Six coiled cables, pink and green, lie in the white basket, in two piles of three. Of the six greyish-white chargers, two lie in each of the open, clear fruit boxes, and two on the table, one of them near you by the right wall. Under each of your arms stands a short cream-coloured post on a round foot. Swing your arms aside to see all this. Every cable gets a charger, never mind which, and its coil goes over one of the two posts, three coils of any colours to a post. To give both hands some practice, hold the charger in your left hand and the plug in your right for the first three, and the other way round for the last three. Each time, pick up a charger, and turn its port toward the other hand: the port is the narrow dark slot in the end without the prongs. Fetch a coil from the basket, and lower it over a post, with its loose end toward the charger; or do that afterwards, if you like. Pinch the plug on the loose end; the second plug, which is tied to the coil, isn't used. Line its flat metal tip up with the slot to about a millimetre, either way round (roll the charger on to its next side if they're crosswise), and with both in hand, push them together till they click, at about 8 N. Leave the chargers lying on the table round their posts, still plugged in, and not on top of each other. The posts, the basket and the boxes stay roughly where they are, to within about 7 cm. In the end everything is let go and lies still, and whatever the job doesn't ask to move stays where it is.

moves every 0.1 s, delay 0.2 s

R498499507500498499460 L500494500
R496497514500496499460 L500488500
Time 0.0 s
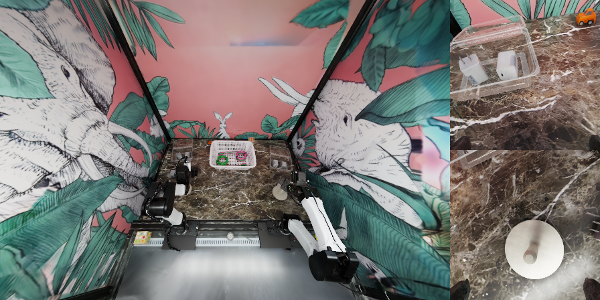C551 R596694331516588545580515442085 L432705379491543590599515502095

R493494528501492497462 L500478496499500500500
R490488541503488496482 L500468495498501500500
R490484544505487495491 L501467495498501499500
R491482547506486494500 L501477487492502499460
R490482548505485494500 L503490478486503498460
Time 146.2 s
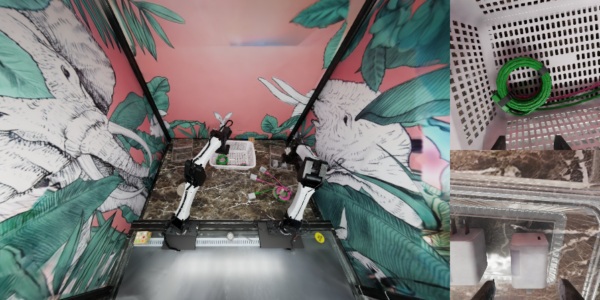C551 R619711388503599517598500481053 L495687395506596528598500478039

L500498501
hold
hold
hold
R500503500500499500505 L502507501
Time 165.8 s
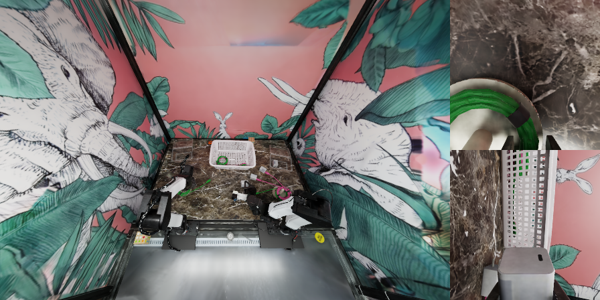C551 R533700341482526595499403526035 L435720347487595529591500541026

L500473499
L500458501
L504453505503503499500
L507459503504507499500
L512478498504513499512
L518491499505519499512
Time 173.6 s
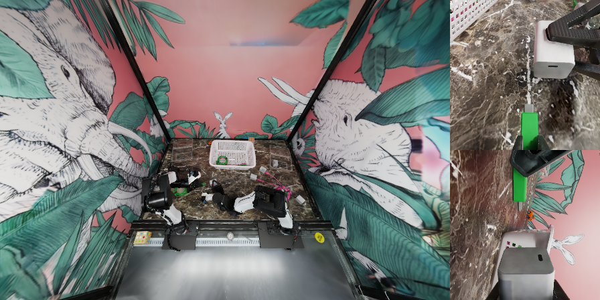C551 R480703345465526590478404519035 L459708342585551513526481405012

L502494485492504493490
L504495486493502494490
L504495488493501495490
L504496490493500495490
L504496491493500495490
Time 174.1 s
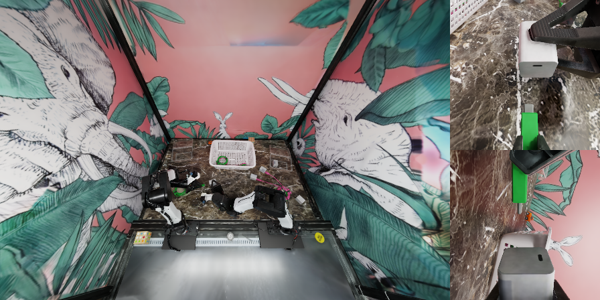C551 R480703345465526590478404519035 L459707340587549509521480404012

L503496492493499495490
L503497493493499496490
L502498495495499497490
L502499496497500498490
L501499498
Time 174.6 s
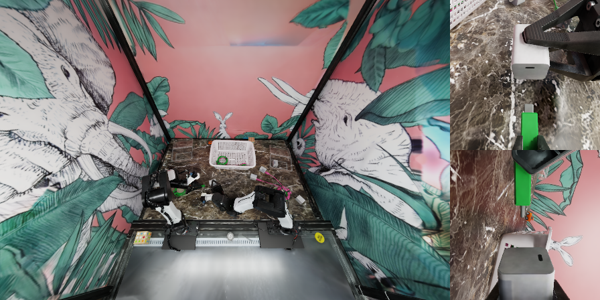C551 R480703345465526590478404519035 L460706339588547507521475405012

hold
hold
hold
hold
R499503498498500500490 L501500501
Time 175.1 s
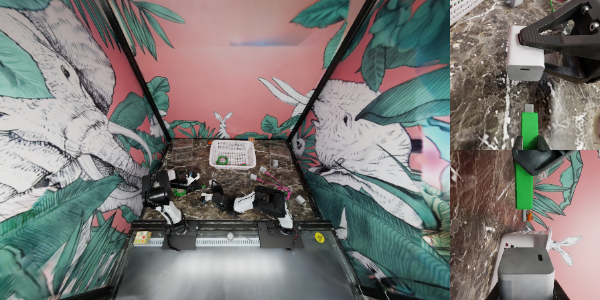C551 R480703345465526590478404519035 L460706338589546506520473406012

R497506495496501499490 L502500501
R497506496496501499490 L502500501
R497506496496501499490 L502500502
R499508496496501499490 L502500502
R498509496496501499490 L503500502
R497508496496501499490 L503500502
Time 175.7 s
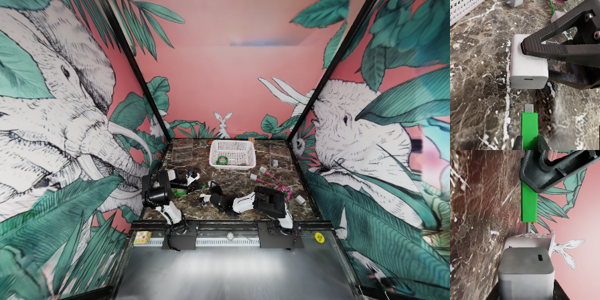C551 R478704343465530589476406522035 L460706338589546507521473406012

R496506497497501499490 L504499502
R497504498 L505499501
R499503499 L505499501
R501503500 L504499501
R501502501 L502499500
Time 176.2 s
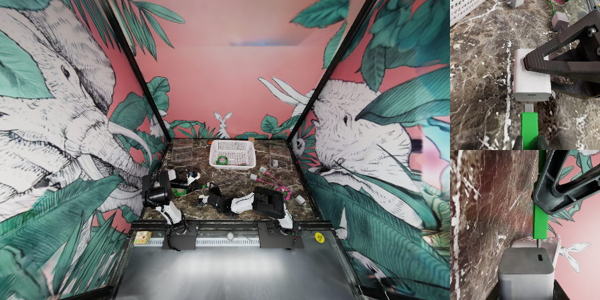C551 R476706342465533588475407525035 L461706339589545506521473406012

L502499500
L502499500
L502499499
hold
hold
